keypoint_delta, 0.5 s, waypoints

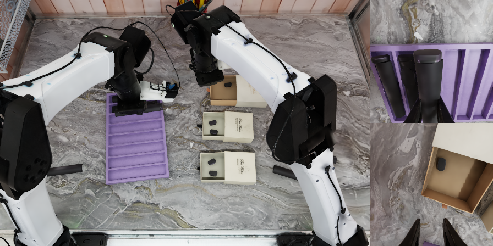R 54 616 415, 7 97 23, 24 21 -95, 31. L -135 637 326, 7 100 1, 10 0 -99, 20. Camera 693, -1 92 40, 100 1 0

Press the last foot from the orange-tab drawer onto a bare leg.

R509506507525501497519498486 L495506502480501516484502476
